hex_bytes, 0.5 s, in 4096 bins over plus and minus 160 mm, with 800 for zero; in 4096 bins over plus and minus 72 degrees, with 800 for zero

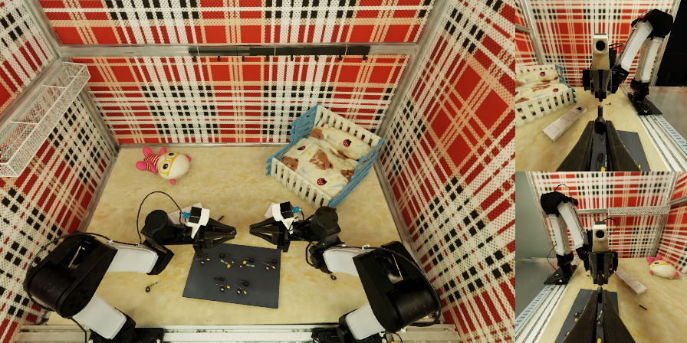R -9 668 350, -100 -5 0, 0 2 100, 4. L -79 686 350, 100 -5 0, 0 -1 -100, 14. Camera 885, 0 77 64, 100 0 0

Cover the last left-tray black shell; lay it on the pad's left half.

7D78138C17F38067EDFFF7FD8097FA7F57FE7FAE65
